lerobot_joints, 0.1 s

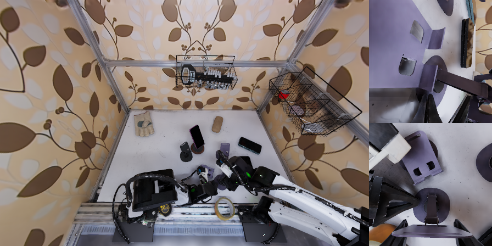R joints 46 56 34 -45 1 2, 152 -148 85, 28 29 -91, 70 -72 -1, 57. L joints -78 113 37 38 -15 -80, 134 -110 14, 42 -71 -57, -2 -63 78, 0. Camera -61 63 802, 64 1 -77, 1 -100 0
{"right_j1.pos": 46.1, "right_j2.pos": 56.3, "right_j3.pos": 34.0, "right_j4.pos": -44.7, "right_j5.pos": 0.7, "right_j6.pos": 1.8, "right_grip.pos": 62, "left_j1.pos": -78.2, "left_j2.pos": 112.6, "left_j3.pos": 37.1, "left_j4.pos": 37.9, "left_j5.pos": -15.4, "left_j6.pos": -80.4, "left_grip.pos": 0}

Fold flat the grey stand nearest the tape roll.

{"right_j1.pos": 44.9, "right_j2.pos": 71.2, "right_j3.pos": 44.6, "right_j4.pos": -61.5, "right_j5.pos": -0.6, "right_j6.pos": -5.8, "right_grip.pos": 18, "left_j1.pos": -78.1, "left_j2.pos": 114.0, "left_j3.pos": 36.6, "left_j4.pos": 34.2, "left_j5.pos": -14.5, "left_j6.pos": -80.3, "left_grip.pos": 0}
